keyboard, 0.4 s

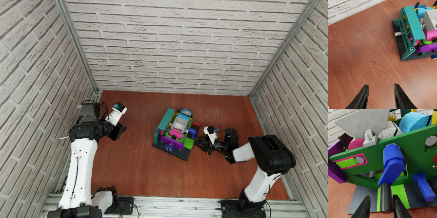R 213 831 421, -90 26 34, 41 29 87, 34. L -173 653 399, 37 73 57, 83 0 -55, 38. Camera 905, 3 79 61, 100 -4 0

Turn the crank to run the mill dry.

R> d1 x1
